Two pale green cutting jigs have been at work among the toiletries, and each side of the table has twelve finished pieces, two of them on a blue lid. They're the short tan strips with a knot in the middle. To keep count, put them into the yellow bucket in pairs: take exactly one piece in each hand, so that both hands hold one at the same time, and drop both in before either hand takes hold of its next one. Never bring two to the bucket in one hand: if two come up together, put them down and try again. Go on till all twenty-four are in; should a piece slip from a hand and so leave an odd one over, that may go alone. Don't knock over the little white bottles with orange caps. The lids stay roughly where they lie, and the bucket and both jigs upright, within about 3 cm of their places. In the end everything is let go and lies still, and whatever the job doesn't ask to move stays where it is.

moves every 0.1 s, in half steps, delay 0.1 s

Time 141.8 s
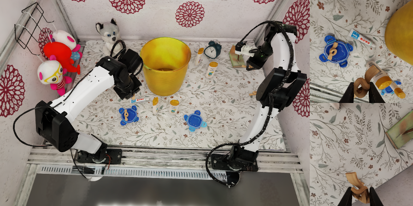C561 R612680403495597523562485577023 L476676362514596526580474554020

R366370534541504519490 L523396577548524493490
R362372535539504520490 L527392580550526493490
R358372531539504522490 L533392586552526495490
R356372529542504523490 L538396590552528499490
R351382519538506526490 L546408599552530503490
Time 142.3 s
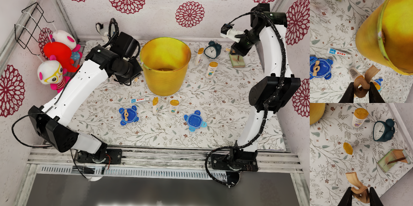C561 R585660409485590541561476575023 L481656374525584548584457532020

R347388516536506526490 L553416605553532507490
R339402514532508528490 L559434613553536515490
R336416510528508530490 L566446618553538519490
R338446506518510529490 L569484616546540527490
R342466504510512529490 L571514612538542532490
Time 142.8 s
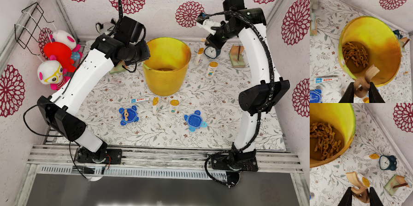C561 R552650408472582550562476575023 L491647391531573561592460502020

R358492507502512528490 L560540594528538534490
R373526512494514524490 L551550579522532531490
R409542520491514519490 L538534558519524523490
R435538520491512515490 L531516544517518513490
R461520520497512510520 L524502535514512507520
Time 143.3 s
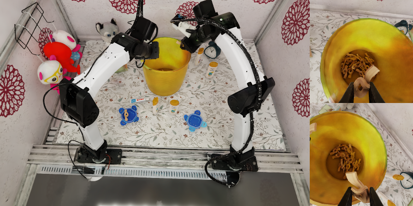C561 R530654406464581546565487575023 L498659402528575560596478483020

R473506520501510508520 L520496529512508503520
R477496517504506508514 L518494525512506501514
R479490515506504508500 L515490523512504499500
R479488515508504505500 L515488523512502497500
R481490515508504505500 L515490521510502497500
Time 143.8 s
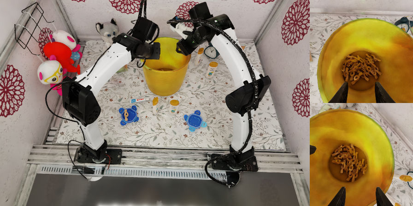C561 R529656406464582545568490573041 L499660403528575560596481479039

R481490515506502506500 L513490519510502497500
R485492513506502504500 L513494517508502498500
R493496510 L509494513
R497496508 L506496508
R498498504 L502496504
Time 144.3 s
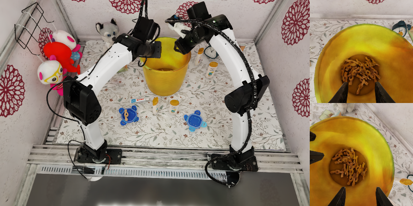C561 R526655408462580547569490572041 L501659406529572563596481478039

L500496500
hold
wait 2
R528490502504500496500 L491482489
R554480505507498492500 L483464479502500498500
R607470507513496481500 L463442454504500496500
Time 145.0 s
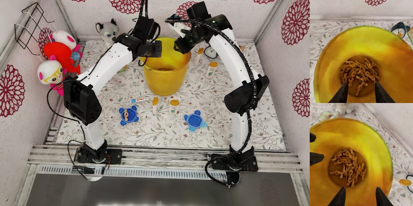C561 R527655409463580548568488572041 L501658406530571563595481478039

R653462508514494473500 L443422429504498494500
R684470498512492465500 L424432403498496494500
R690478486510486461500 L413460389488496497500
R677506473501480458500 L411526389470492502500
R666528468493476456500 L415574395458490505500
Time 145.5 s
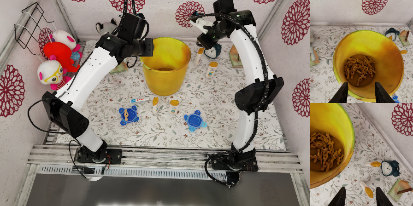C561 R562654413479583552564471571041 L488644390531569566595478479039

R660552462485474457500 L426610400450488509500
R656564458479472457500 L432620404448486509500
R649572449475470459500 L438616410448486509500
R643574445472470462500 L440614412450484507500
R634586439468468464500 L442614413450482509500
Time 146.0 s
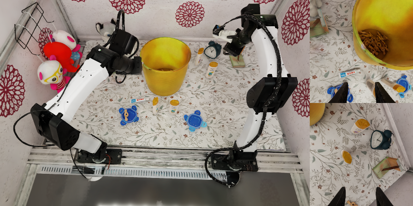C561 R593669409495592539548468582041 L477665376521586546598481491039

R632594436464468466500 L444616413450482509500
R628608432458468471500 L447616415453482511500
R626616432454468473500 L449616415453480511500
R622624426452470477500 L451614415453480513500
R617626421451470479500 L451612415453478515500
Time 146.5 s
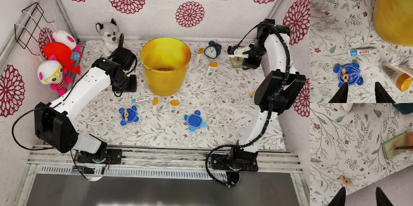C561 R618689399507598516532482593041 L469687364510597524599489504039

R607614417453470483500 L453606419453480515500
R597600422455470485500 L455604423453480517500
R572574431463476490500 L464582436463482512500
R549554443470480494500 L473560446471484510500
R525530456478486499500 L480534461480488505500
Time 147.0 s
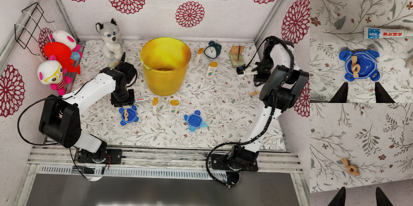C561 R634705391515599499520498598041 L464702355501600506599498512039

R510516463482490501500 L484520469484490503500
R502512466484492503500 L484516471486492503500
R500510466486496503500 L484514469486492503500
R500510466486496505500 L484514469486492503500
R498510466486496505500 L484516469486492503500
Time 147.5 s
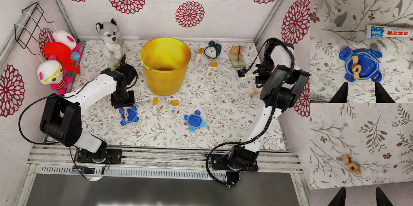C561 R635706390516599498517499599041 L464702355501600505599498513039

R498508468486498505500 L486512473488494503500
R498506474488498505500 L491506481490496503500
R497504482492500502500 L493502486494498502500
R497502490 L495500490
R498502496 L498500494
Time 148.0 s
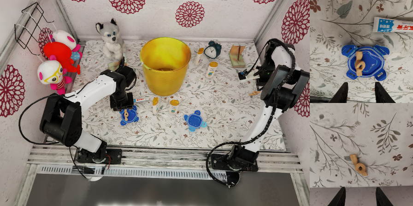C561 R635706386514599493516504599041 L463704352500600501599500516039

hold
hold
hold
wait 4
R504522502 L500522500
R508544501 L498544500
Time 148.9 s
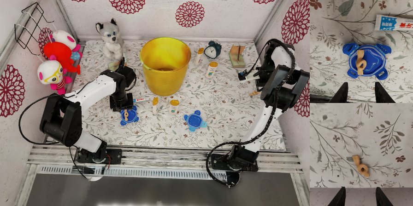C561 R635707386514599492516505599041 L463704352500600499599500516039

R510558499 L500554502
R512558501 L505552512
R514546507 L509544519506500498500
R513536509506500498500 L509538521506500498500
R513532509506498498500 L509534519506500498500
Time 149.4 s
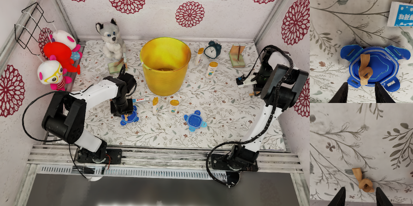C561 R636717385513599491517507598041 L462714350499600497599502516039

R510532505 L507530518506500498500
R508522505 L505520516506500498500
R508512505 L505512514506500498500
R506506506 L505506514
R506504506 L503504512
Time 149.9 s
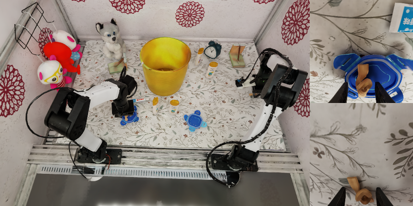C561 R636720385514599491517507598041 L462717351499600498599501516039

R506504504 L503504510
R506504506 L502504508
R506504504504498498471 L501502508502500500473
R506504506504500498471 L500502504500500500473
R504504502502500498484 L500502502500500500485
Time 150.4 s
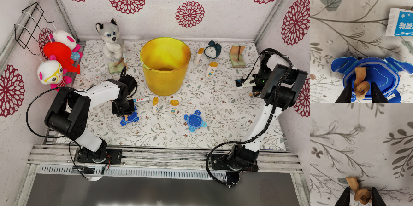C561 R636720385514599492517506598023 L463718351500600499599500516019

R504502502502500498490 L498500502500500500493
R504502502502500500490 L500500502500500500493
R504502502502500500490 L498500502500500500493
R502484502 L500480502
R498464504 L500462502
R494428506 L500424502
R489394511 L500394502
R485378509 L500378500
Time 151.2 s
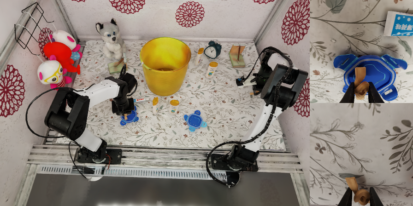C561 R637715387514599492517506598023 L463711353500600500599500517019

R480376501 L495384488
R477410491 L491424479494500504490
R477438487 L488458475492502504490
R479464485 L491482477494502504504
R483468491 L495484484
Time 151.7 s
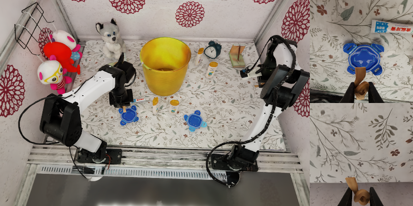C561 R636704387514599490516507598023 L463698353500600499599500517019

R488468499 L498484492500500500490
R488468501 L500484494
R490470503506500498490 L500486496502502500504
R492474502 L502488500
R498486504 L502492502502500498490
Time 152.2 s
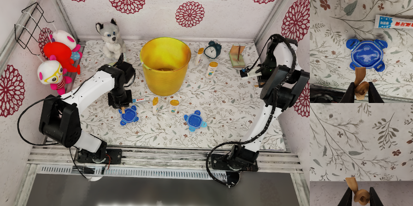C561 R635700386514599492517506598023 L462697352499600499599501517019

R500496502 L502496502
R502504502 L502500502502500500504
R502504502
R502504502 L500500502500500500490
R502504502
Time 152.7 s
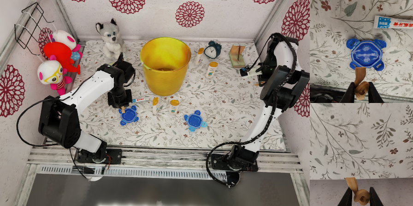C561 R634699386514599492517505598023 L462696352499600499599501517019

R502504502 L500500502500500500504
R502504502
R502504502 L500502502500500500490
R502504502
R502502502 L500502502500500500504
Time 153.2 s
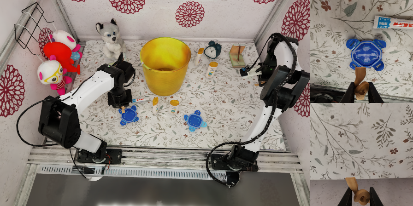C561 R634699386514599492517505598023 L462696352500600499599501517019

R502502502
R502502502 L502500502500500500490
R502504502 L502500502
R502504502 L500502500500500500504
hold
